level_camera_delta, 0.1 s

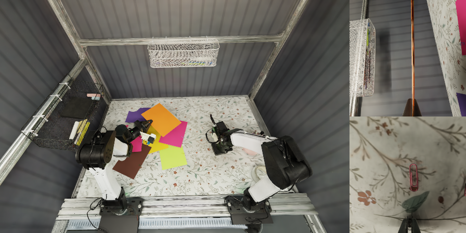R 238 805 357, -1 99 15, 97 -3 23, 6. L -168 680 497, 71 3 71, -9 99 6, 0. Camera 821, -2 79 62, 100 3 0

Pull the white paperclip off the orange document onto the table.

R495498505504497504495 L471542525479481498499
